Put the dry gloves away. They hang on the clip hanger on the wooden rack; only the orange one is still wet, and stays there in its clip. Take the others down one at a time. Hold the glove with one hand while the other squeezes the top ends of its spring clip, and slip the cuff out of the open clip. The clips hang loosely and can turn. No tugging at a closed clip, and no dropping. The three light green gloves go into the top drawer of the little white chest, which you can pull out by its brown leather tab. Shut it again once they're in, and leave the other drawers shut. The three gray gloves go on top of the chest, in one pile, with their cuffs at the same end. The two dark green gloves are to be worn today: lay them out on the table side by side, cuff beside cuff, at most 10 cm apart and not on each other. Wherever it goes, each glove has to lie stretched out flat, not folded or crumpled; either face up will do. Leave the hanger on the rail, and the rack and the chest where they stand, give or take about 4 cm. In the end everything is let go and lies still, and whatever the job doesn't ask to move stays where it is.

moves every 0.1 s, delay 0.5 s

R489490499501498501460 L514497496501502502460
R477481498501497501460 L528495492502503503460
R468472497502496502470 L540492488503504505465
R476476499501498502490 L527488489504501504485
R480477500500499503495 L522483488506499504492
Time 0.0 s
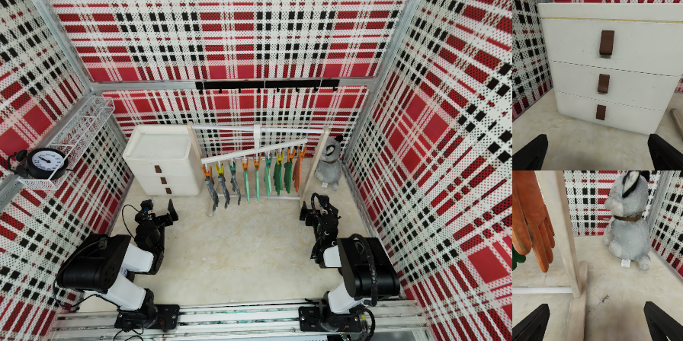C548 R565691377507520598600500493090 L403684373476507597597496525090

R479479498498499503500 L522481487507499503500
R471474496499497503500 L531482484506501504500
R480477498499499503500 L521485488506500503500
R481479497498499503500 L519484487506499502500
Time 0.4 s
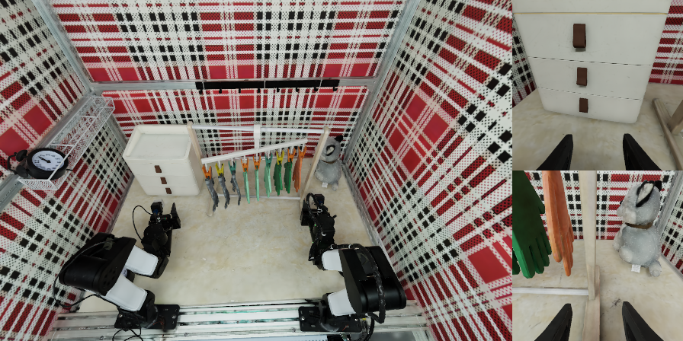C548 R556684376500516599600500500042 L417686371485508598599500515036

R479480496497499502500 L522485486505500502500
R471474494498497503500 L532485482505502502500
R480476496499499503500 L522486486505501501500
R481476495498499502500 L520485487505500500500
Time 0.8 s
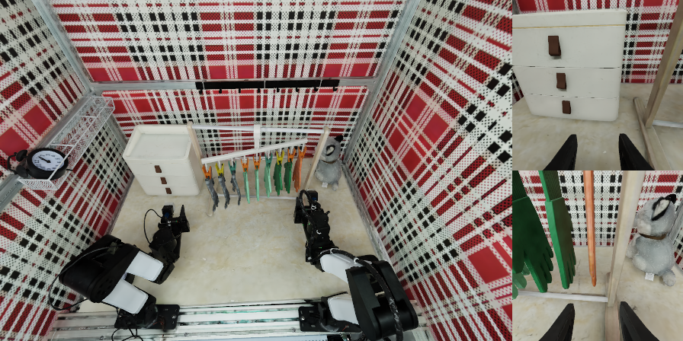C548 R547676375494515599600502506042 L428682367490504599599504510036

R480477494497499502500 L522483487505500500500
R472471492497497502500 L533482484505502500500
R480474494499499502500 L525482489505500499500
R481476493498499502500 L523481491505498498500
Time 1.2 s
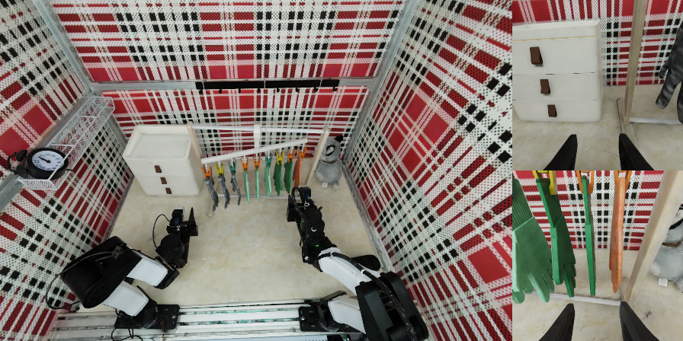C548 R539670373488516598599504511042 L438680362495501600600506505036

R479478493496499501500 L526483491503498499500
R472471491496498502500 L534483490503499499500
R480473493 L526487493
R481476493497500501500 L523490499501494501500
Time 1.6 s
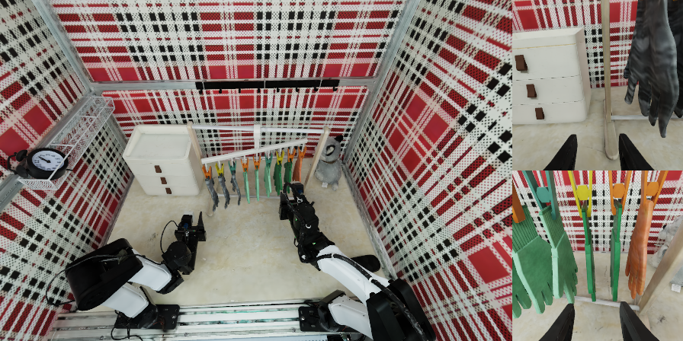C548 R530662371483517597598506517042 L448677357501497600600508500036

R479480493496499499500 L524488504501492500500
R471474492496498499500 L531484507501491499500
R478480495497499500500 L523487504501493500500
R479484496496500499500 L509494502500494501500
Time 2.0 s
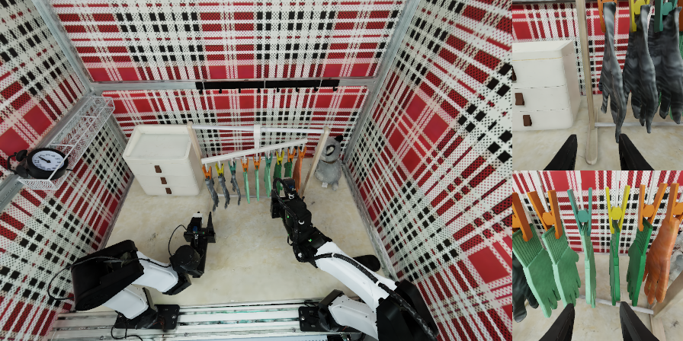C548 R520655369477519596597507522042 L459672354503494600600506498036

R476486496495500498500 L499501501499496502500
R468479495495499498500 L499501501499497501500
R477482496496500499500
R478484497496501498500
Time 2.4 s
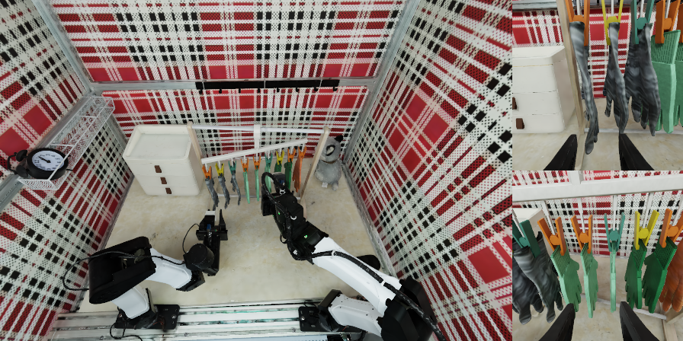C548 R511647366473521594596508526042 L468667355496492600600504504036

R475487497495501497500 L502500501
R466485497495500496500 L502501500
R463485497496500496500 L502501500
R465488498496501496500 L502501500
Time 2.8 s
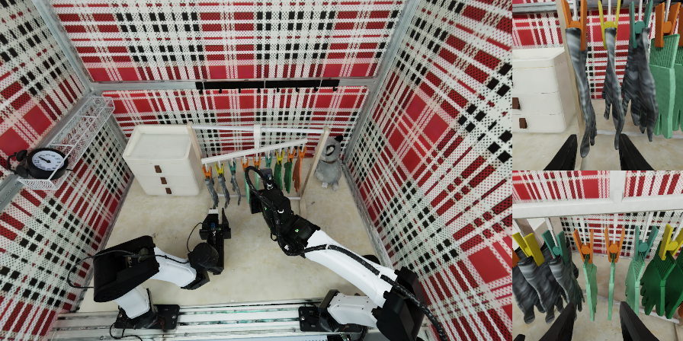C548 R501642365469524592595507530042 L467667355492493599600505508036

R469491499496502496500
R468494501496503495500
R469496501496503495500
R471498502497503495500
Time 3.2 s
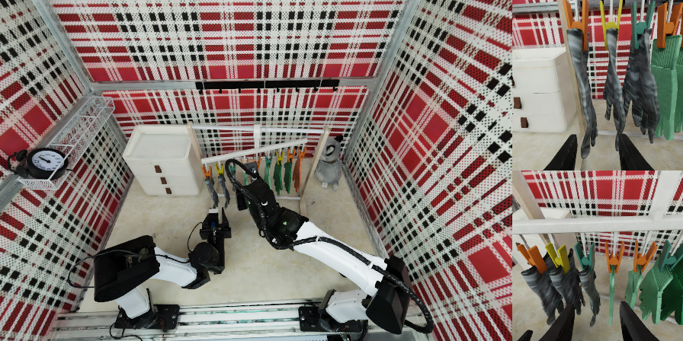C548 R490637364467528590594506533042 L467667356492493599599505509036

R483501501498503496500
R488502501498504496500
R489500501499504497500
R487497501500504498500
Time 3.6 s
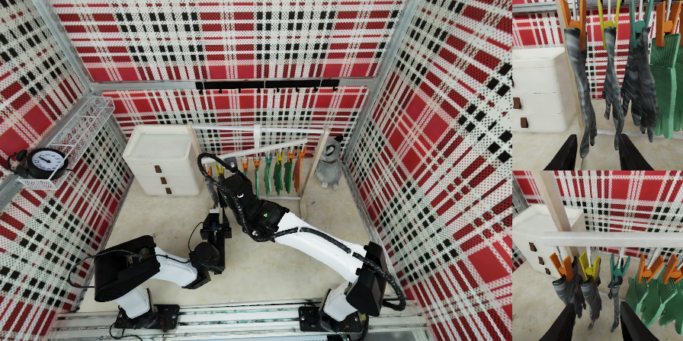C548 R477634364467532589594503534042 L468667356492493599599506509036

R488499501500503498500
R491500501499503498500
R493499501500503498500
R493499500500503499500
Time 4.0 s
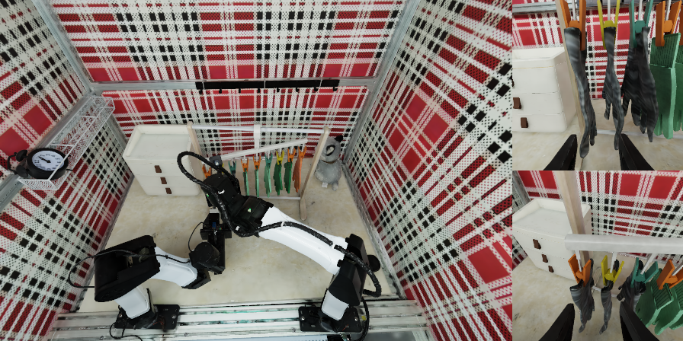C548 R470635365468536588594500534042 L468667356492493599599506508036

R493499500500503499500
R492499500500503499500
R495498501500503499500
R498499500500503499500
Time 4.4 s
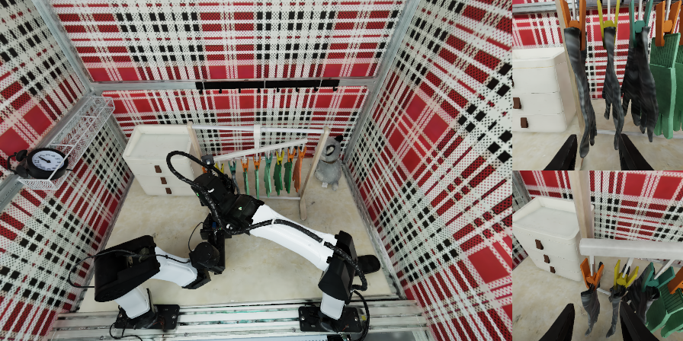C548 R466635365469537588594499533042 L468668356492493599599506508036

hold
R501498499
R501497499
R500497499
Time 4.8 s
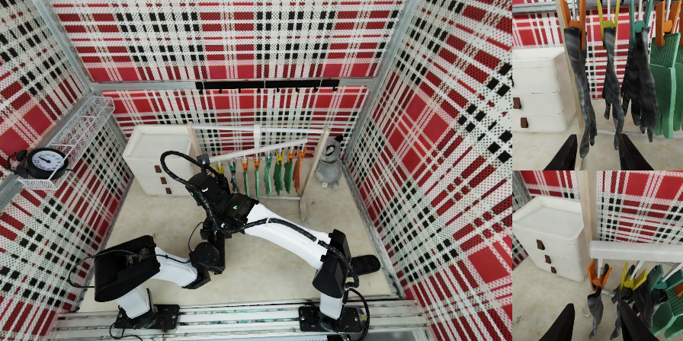C548 R463636365470537588594498533042 L468668356492493599599506508036

R500498500
hold
hold
hold
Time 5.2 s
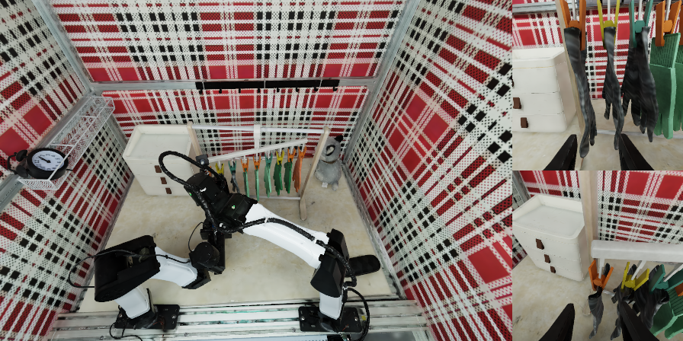C548 R463636365471537588595498532042 L468668356492493599599506508036

hold
hold
hold
L496500511500497500500
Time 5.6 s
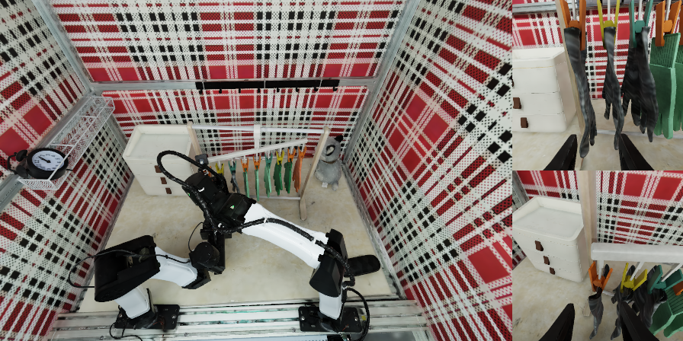C548 R463635365473537589595497531042 L468668356492493599599506508036

L493501521500493500500
L490501529501491500500
L488502532501489500500
L488501529501490499500
L489498525502492498500
L490496517501494498500
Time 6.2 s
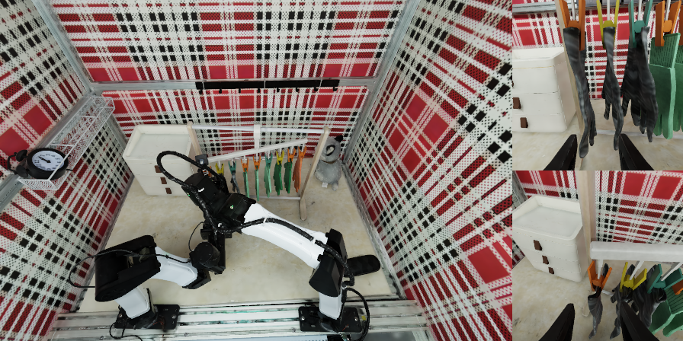C548 R463636365473537589595497530042 L468667357490493599599506510036

L491497514501495499500
L492498513501496499500
L492500515501495499500
L493501511500496500500
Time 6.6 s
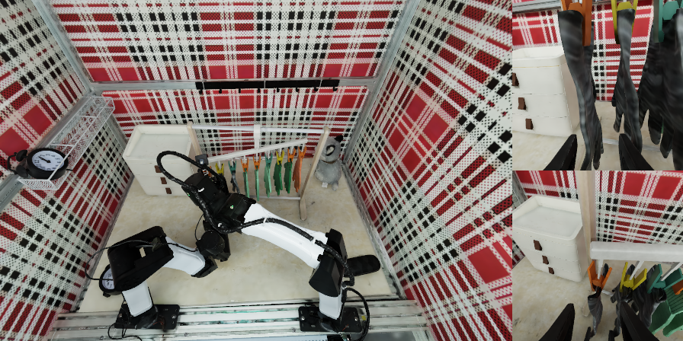C548 R463636365473537589595497530042 L465669367479493598598505521036

L494500509501497499500
L494499509
L493500511501497499500
L493499511501496499500
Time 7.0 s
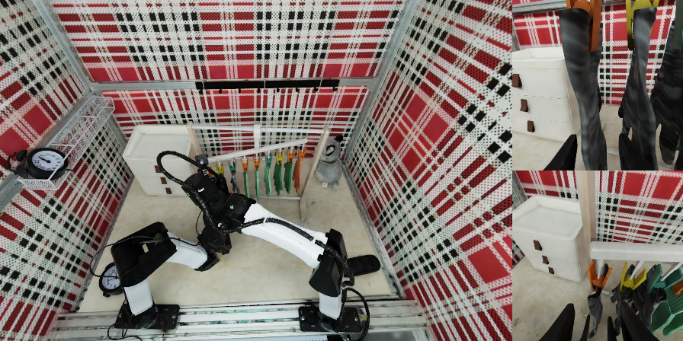C548 R463636365473537589595497530042 L463668371475492596597504526036

L495499508
L496499505
L496499503
L496499503
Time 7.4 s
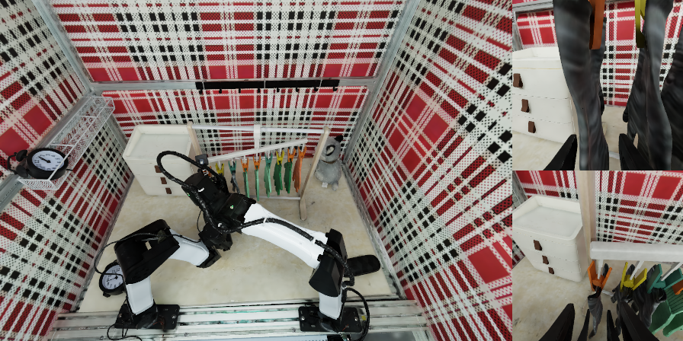C548 R463636365473537589595497530042 L462668374472492596596504528036

L496499502
L497499501
hold
hold
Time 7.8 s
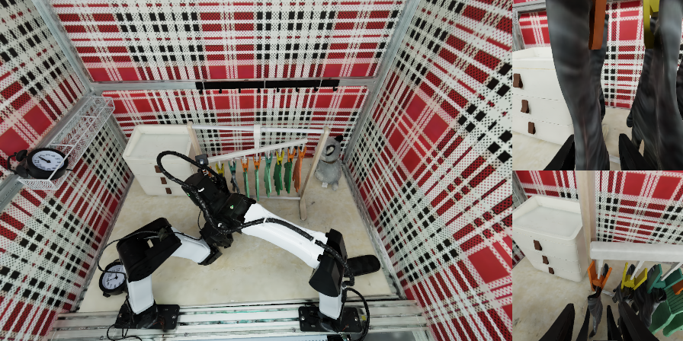C548 R463636365473537589595497530042 L462668375471492595595503530036

L500500500500500500464
L500500500500500500464
L500500500500500500486
hold
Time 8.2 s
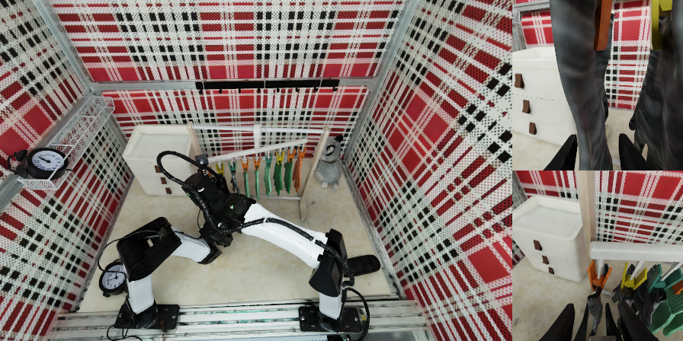C548 R463636365473537589595497530042 L461668376470491595595503531036

hold
hold
L500499500
L500498500
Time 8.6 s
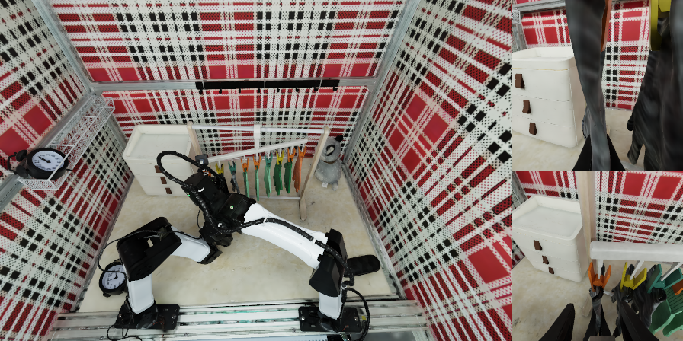C548 R463636365473537589595497530042 L461668376470491595595503531005

L500498500
L500498500
L500498500
L500498500
L500498500
L500498500
L500498500
hold
L500498500
L500498500
L500498499
L499498499
L499498499
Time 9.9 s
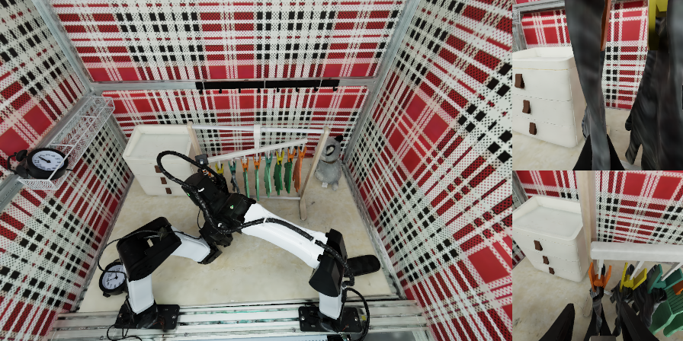C548 R463635365473537589595497530042 L461668376470491595595503531005

hold
hold
hold
hold
hold
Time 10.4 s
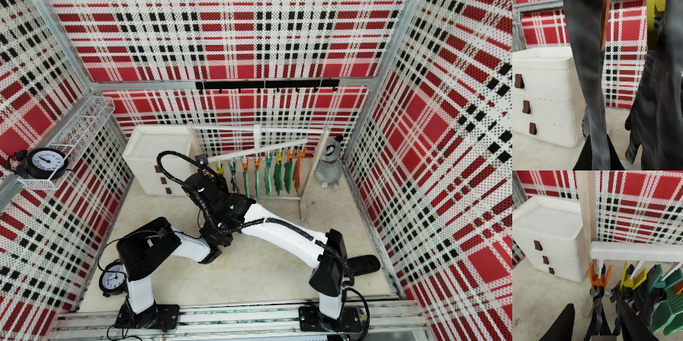C548 R463635365473537589595497530042 L461668376470491595595503531005

hold
R499502506500501500500
R497504513500502500500
R496506518500503500500
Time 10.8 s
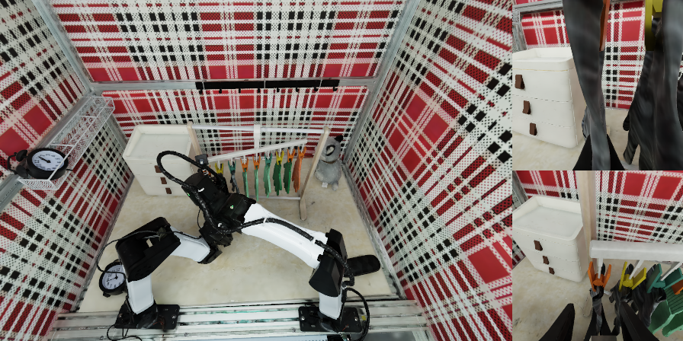C548 R463635365473537589595498530042 L461668376470491595595503531005

R496510520499503499500
R499510521499504499500
R500507520500504499500
R501504514
R501503512
R502503512500503500500
R502503513
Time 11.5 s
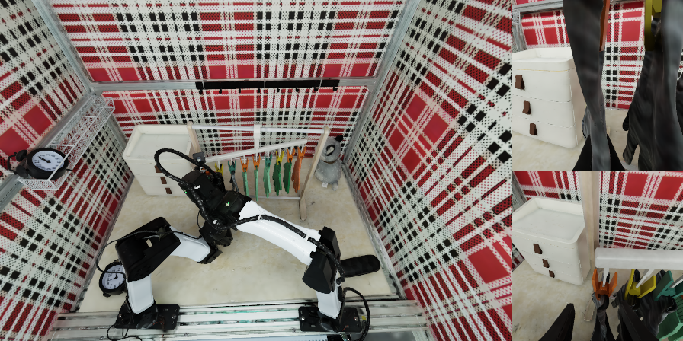C548 R460637370474537589596498529042 L461668376470491595595503531005

R503505511
R502506511
R502505511500502499500
R501505512
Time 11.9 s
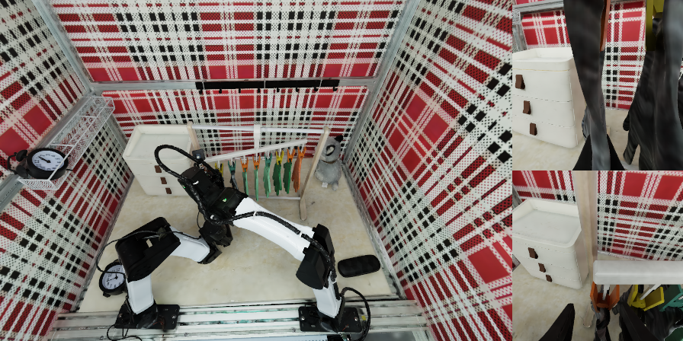C548 R459637373475536590596499527042 L461668376470491595595503531005

R502505510
R502504508
R502503506
R502503505
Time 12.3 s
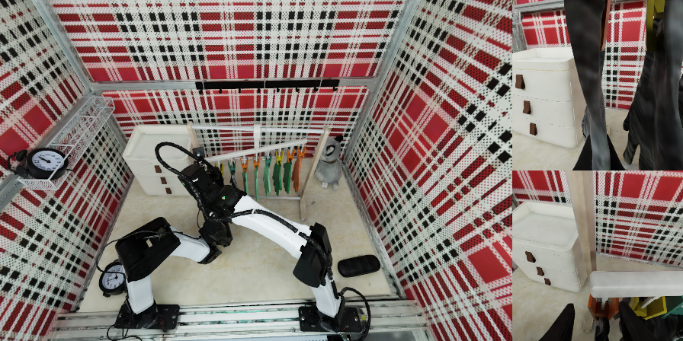C548 R459637375476536590597499526042 L460668376470491595595503531005

R503503505499501499465
R503504504499501499465
R498504502499499500481 L502501500
R495507497499499499489 L502501500
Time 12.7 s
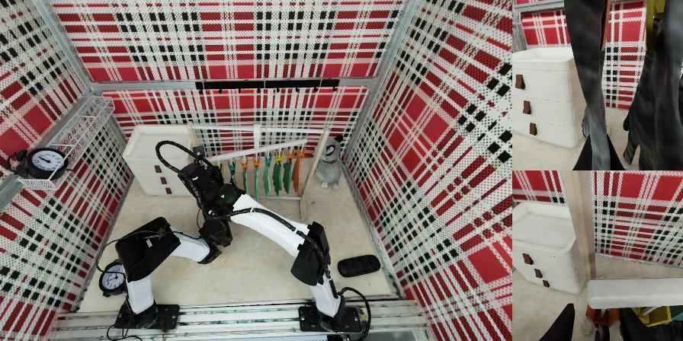C548 R459637377477536591597499525042 L460668376470491595595503531005

R495507497499499499489 L502501500
R496507498499499499489
R496507498
R496507497
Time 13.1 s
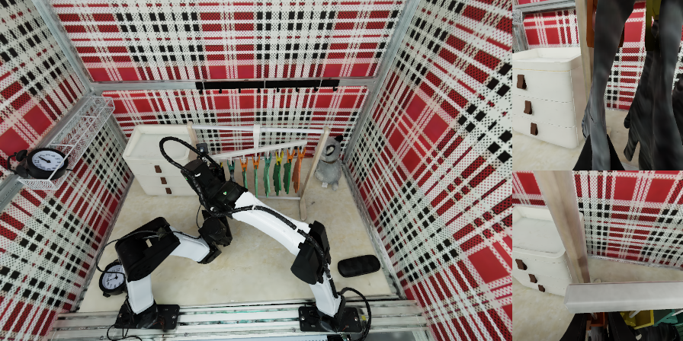C548 R461636379479535591597500522019 L460667376469491595595502531005

R496507497
R497507498
R497506498
R497506498
R497506498
R497506498
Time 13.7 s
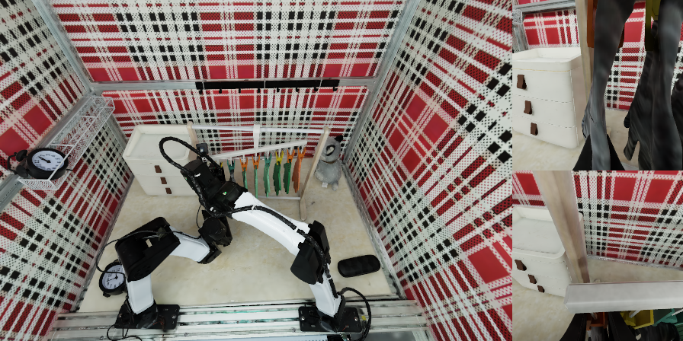C548 R461636379480534592598500522019 L460667376469491595595502531005

R497506498
R497506498
R497505498
R497505498
R497505498
R497505498
R497504498 L500503500499500501496
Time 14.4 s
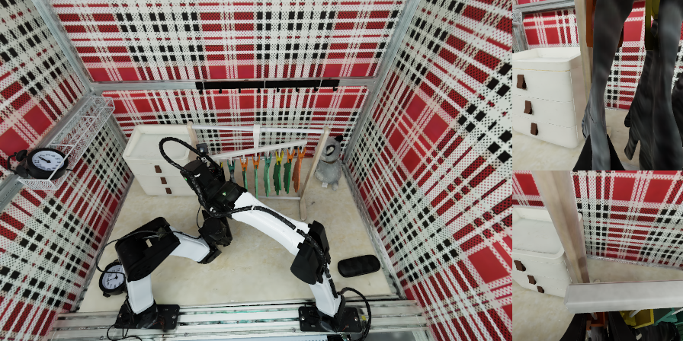C548 R461637379480534592598500521019 L460667376469491595595503531005

R497505498 L500506500
R497505498 L500508500498500502496
R497505498 L500511500498500503496
R497505498 L500514500497500503496
R497504498 L500515500497500504496
R497505498 L500518500496500504496
R497504498 L500519500496500504496
R497505498 L500519500496500504496
R497505498 L500519500496500504496
R497505498 L500520500496500505496
R497505498 L500519500496500504496
R497504498 L500519500496500504496
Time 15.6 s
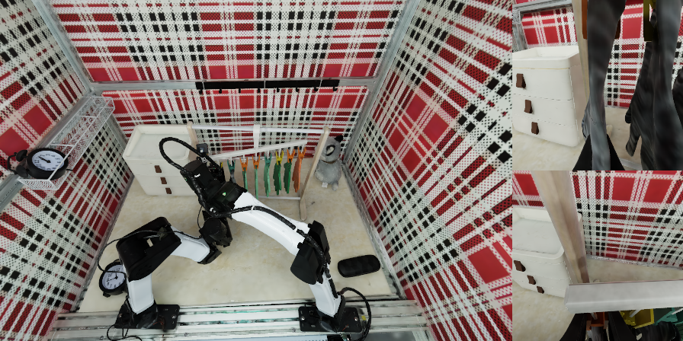C548 R461637379481534592598500521019 L460669376469492595595505531005

R497504498 L499518500497500504496
R497504498 L499518500497500504496
R497505498 L499516499497500503496
R497505498 L499511499
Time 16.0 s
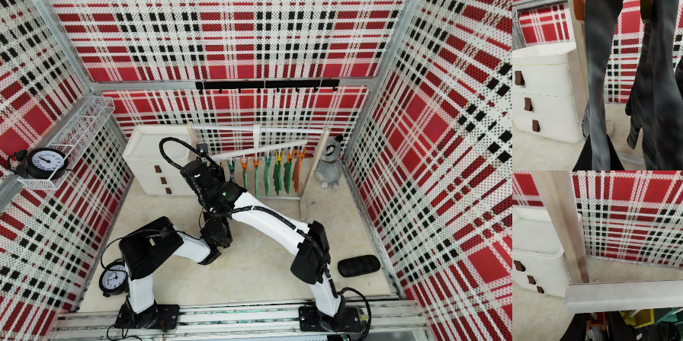C548 R461637379481534592598500521019 L460673376470494595595509531005

R497504498 L499508499
R497504498 L499508499
R497504498 L499508499
R497504498 L498508499
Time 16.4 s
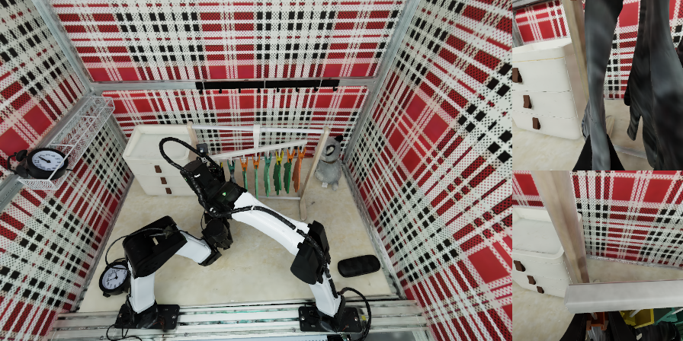C548 R461637379481534592598500521019 L461676376470495595595512530005

R497504498 L498507499
R497504498 L499506500
R497504498 L499502500
R497504498
R497504498
R497504498
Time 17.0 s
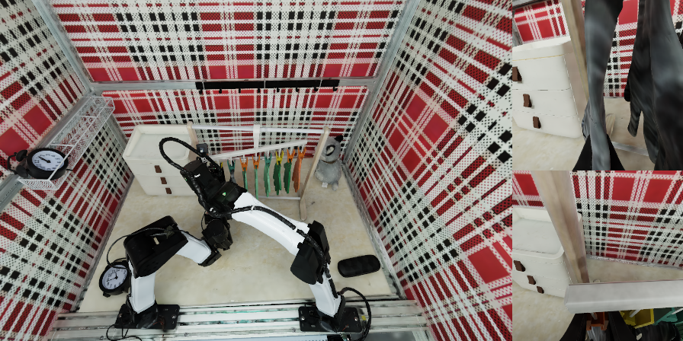C548 R461637379481534592598500521019 L460677376470496595594514530005

R497504498 L501502495499501501496
R497504498 L503506489498503502496
R497504498499498498524 L506505480498506503496
R497504498499498498524 L510500473499508502496
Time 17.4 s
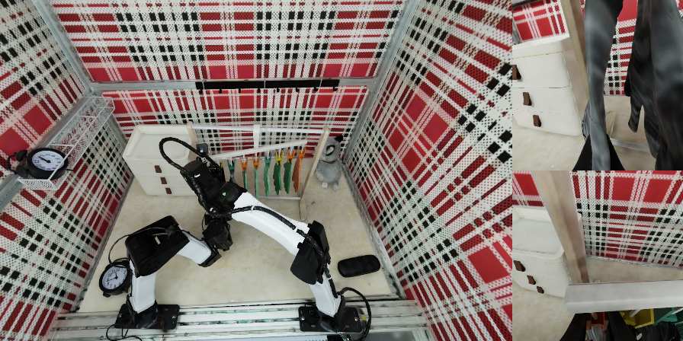C548 R461637379481534592598500521019 L460678376470496595594514530005

R501502500499500498516 L513493467499510501496
R515490509502505500500 L513485464500511500496
R521478512505507503500 L514485462499513502496
R519475512505507504500 L514493460497514506496
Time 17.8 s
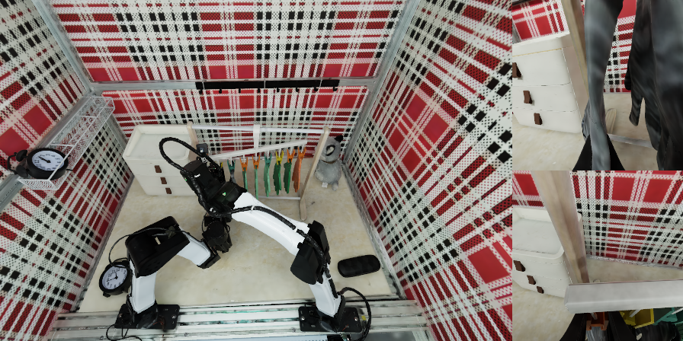C548 R460637379479535591597500523026 L460681373473498596594518527005

R516475508505506504500 L510498471497510507496
R513476493504503504500 L501498477496510506496
R511477480503499503500 L493495481495510505496
R511481472502497502500 L478489486495508500496
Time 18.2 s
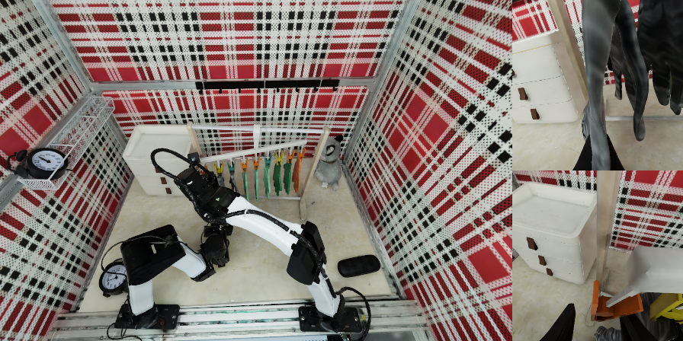C548 R456645376475541588596496529041 L465681362486500599596522514005

R507489467501495501500 L470484493496506495496
R501497476500496500500 L478491499497504496496
R500501479500496499500 L475493505497500497496
R501502481500497499500 L473493508496499498496
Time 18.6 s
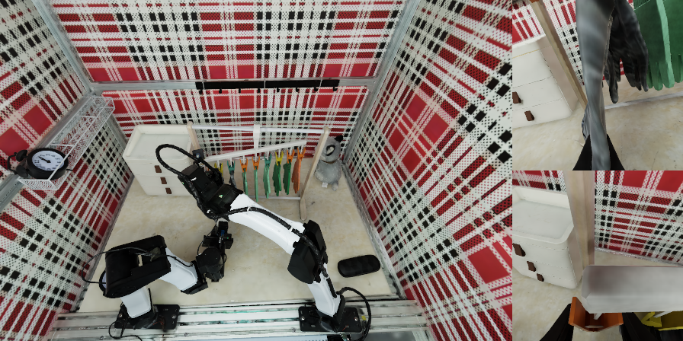C548 R461641377479539590597496525041 L466682352498504600595530501005

R503502480500497499500 L469490508497498497496
R507495485503498502500 L467483510498497497496
R513490492506499504500 L469485511497497500496
R515490497507500505500 L470486513496496502496
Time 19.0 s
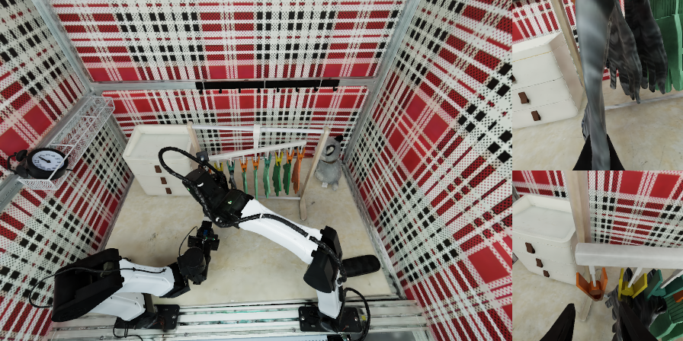C548 R463637369475538589596497528041 L458676351502506600597524496005

R515491504508501506500 L472480514496497503496
R514492510509502506500 L474474516497497504496
R515495515509503506500 L475470516497497504496
R509496511507502505500 L475469516496498507496
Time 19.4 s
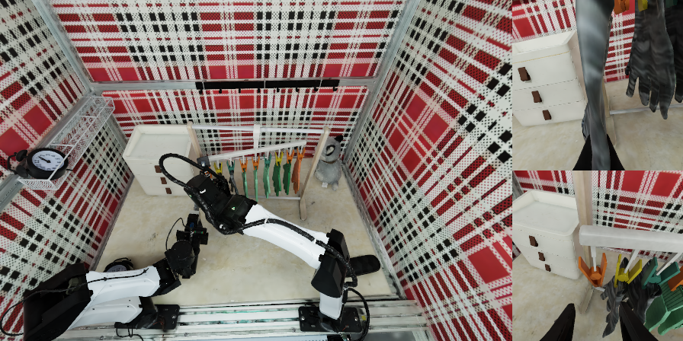C548 R466638364474537589595496530041 L446671354497507600598520502005

R502494505505501504500 L475468515495499510496
R498493501503500503500 L475467514494500512496
R498495500502499502500 L475465513493501513496
R498497499 L476464512492502515496
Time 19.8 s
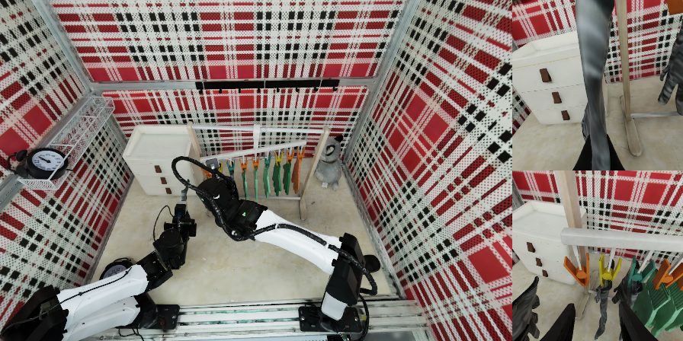C548 R472637366474530592596497528041 L435665359489510599597521508005

R498498498 L476464511491502516496
R498500498 L477464511490503517496
L477466511488504519496
R499502500 L481473509488505517496
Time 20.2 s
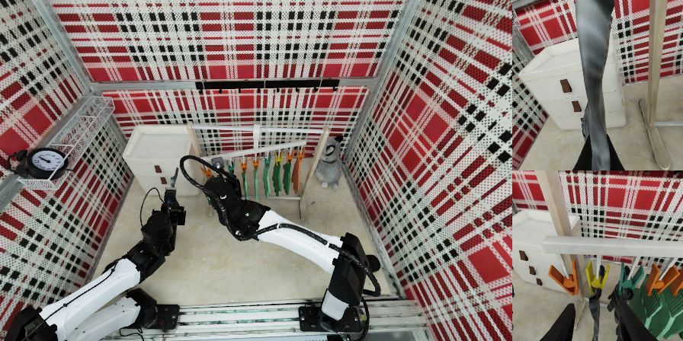C548 R473636368475526593596498526041 L426657365484515597595530511005

R499502500 L481473509487506518496
R499502499 L480472510486507520496
R499502499 L485476508490506516496
L484475509490508517496
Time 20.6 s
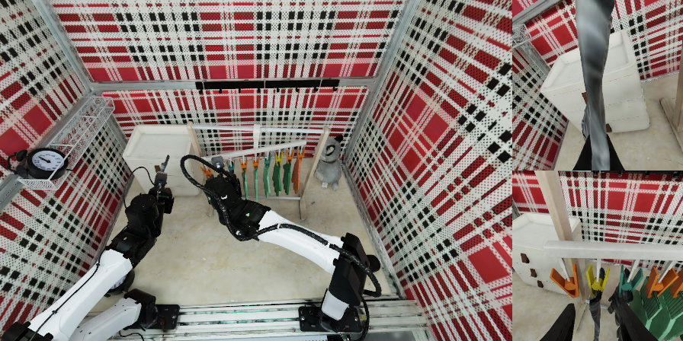C548 R473635368475524594596499526041 L416646370480521596589544509005

L483476510488510519496
L477471517487510521496
L478470518488512522496
L481476519487515523496
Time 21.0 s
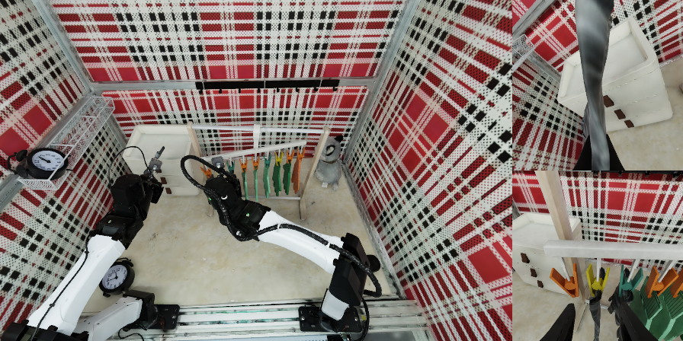C548 R473635368474525593596499527041 L409638374478530593581558500005

L482481520487516523496
L482484522488517523496
L483487523488518523496
L483490525489520522496
